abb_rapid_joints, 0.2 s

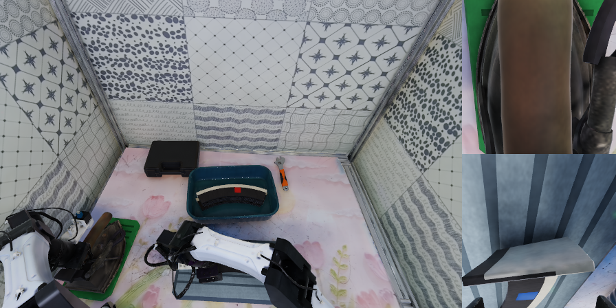R joints 68 134 116 -85 20 -27, 195 53 63, 23 -31 -92, 97 17 18, 79. L joints 49 71 54 -64 11 52, 171 453 110, 23 -3 -97, -7 -100 1, 33. Camera -55 14 820, 69 1 -72, 4 -100 2
T_ROB_R: MoveAbsJ [68.4,133.6,116.3,-85.1,20.2,-27.3], vmax, fine, tool0;
T_ROB_R: g_MoveTo 78.5;
T_ROB_L: MoveAbsJ [49.1,71.2,53.6,-63.7,10.6,51.8], vmax, fine, tool0;
T_ROB_L: g_MoveTo 32.6;

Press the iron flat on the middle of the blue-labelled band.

T_ROB_R: MoveAbsJ [69.0,132.0,119.7,-88.9,20.5,-26.6], vmax, fine, tool0;
T_ROB_R: g_MoveTo 78.6;
T_ROB_L: MoveAbsJ [49.1,72.1,54.7,-64.2,10.3,51.3], vmax, fine, tool0;
T_ROB_L: g_MoveTo 0.0;
